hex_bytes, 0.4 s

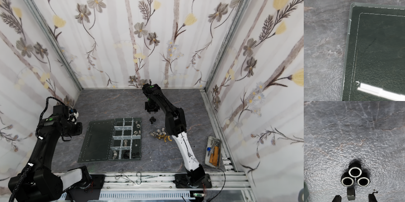R 0 809 563, 0 100 3, 100 0 2, 26. L -441 725 366, -5 95 32, 99 0 16, 20. Camera 887, 0 77 64, 100 0 0

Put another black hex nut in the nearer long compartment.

80B7FD80D7FF7F97FCB96800800800800800800C96
